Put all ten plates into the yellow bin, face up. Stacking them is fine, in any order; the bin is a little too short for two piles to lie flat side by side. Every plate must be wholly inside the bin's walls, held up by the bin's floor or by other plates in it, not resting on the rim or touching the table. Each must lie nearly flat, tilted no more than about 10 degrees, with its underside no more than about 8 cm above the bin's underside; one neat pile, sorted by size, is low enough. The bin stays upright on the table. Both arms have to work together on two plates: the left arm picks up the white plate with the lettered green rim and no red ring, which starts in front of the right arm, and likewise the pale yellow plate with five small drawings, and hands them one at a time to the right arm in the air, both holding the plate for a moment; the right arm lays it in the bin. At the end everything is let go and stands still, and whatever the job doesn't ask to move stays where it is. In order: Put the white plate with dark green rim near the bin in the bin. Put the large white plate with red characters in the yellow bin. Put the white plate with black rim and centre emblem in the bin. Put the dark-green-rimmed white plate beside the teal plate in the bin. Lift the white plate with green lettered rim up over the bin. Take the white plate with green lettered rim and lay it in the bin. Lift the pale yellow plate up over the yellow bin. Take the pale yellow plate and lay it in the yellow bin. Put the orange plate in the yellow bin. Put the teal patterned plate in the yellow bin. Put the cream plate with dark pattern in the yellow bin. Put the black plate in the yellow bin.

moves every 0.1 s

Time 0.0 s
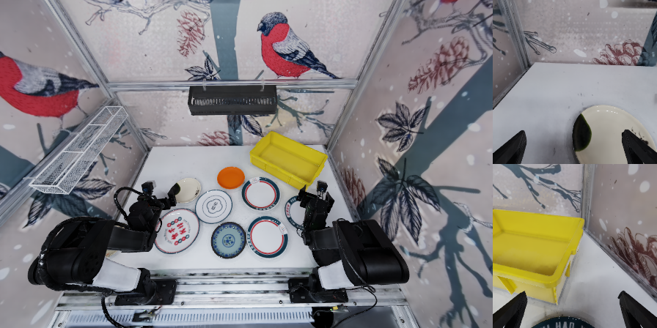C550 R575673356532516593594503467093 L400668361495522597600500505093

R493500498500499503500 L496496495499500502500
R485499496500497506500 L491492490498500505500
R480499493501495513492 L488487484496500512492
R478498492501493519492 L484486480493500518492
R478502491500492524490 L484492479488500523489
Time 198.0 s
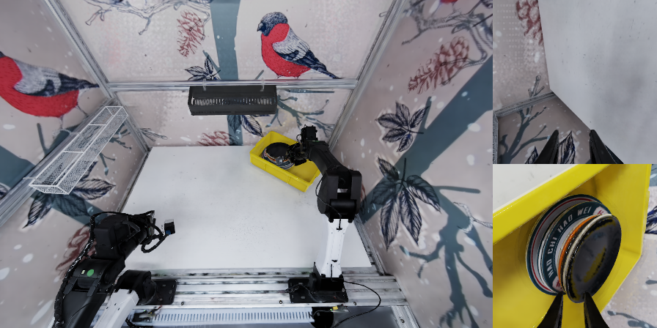C550 R552668410469582548467443575025 L409657324496560580499580440030

R505449453500500498528
R504454447500500499522
R504468454499500498512
R505479464
R504491479
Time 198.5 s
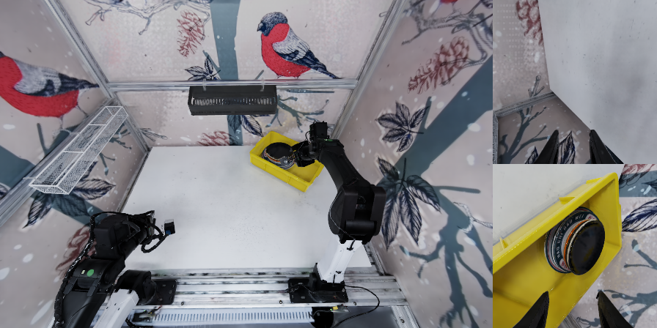C550 R553652396469581550467441574050 L409657324496560580499580440030

R504500486
R504501491
R504499493
R504498494
R503498494
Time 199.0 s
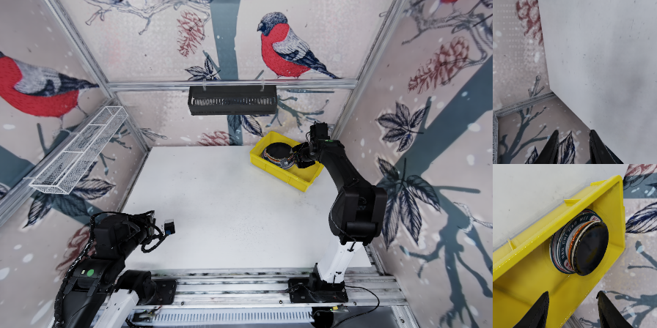C550 R553653394469582549467443575050 L409657324496560580499580440030

R503497494
R502496496
R502496498
R502499500
hold
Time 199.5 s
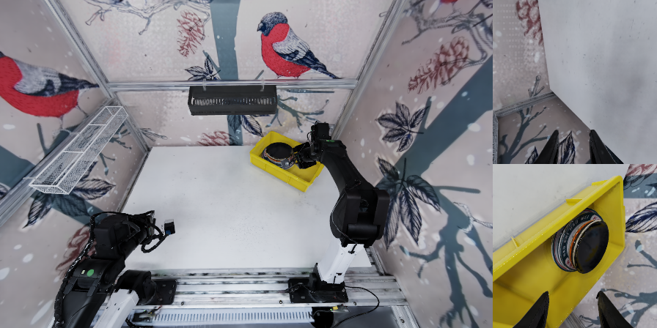C550 R554651392470582549466443575050 L409657324496560580499580440030

hold
hold
hold
hold
hold
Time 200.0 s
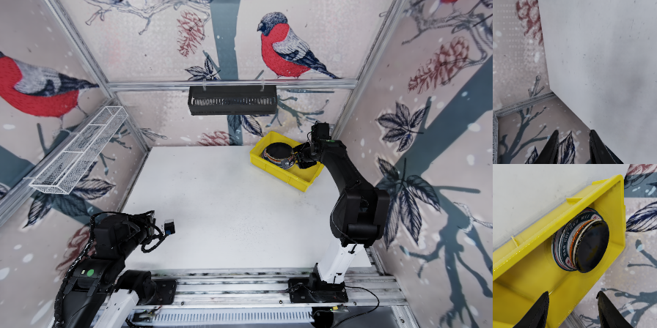C550 R554651393471582549466443575050 L409657324496560580499580440030

hold
hold
hold
hold
hold
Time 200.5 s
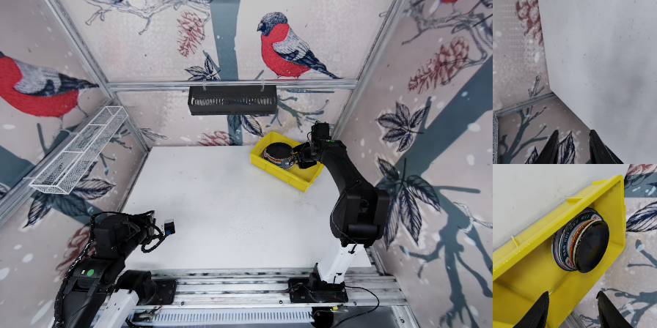C550 R554651393471582549466443575050 L409657324496560580499580440030

hold
hold
hold
hold
hold
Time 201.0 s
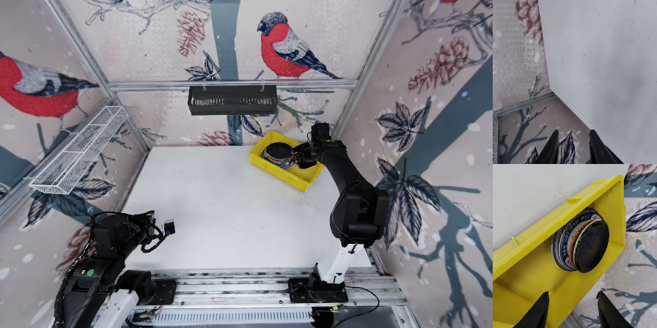C550 R554651393471582549466443575050 L409657324496560580499580440030

done
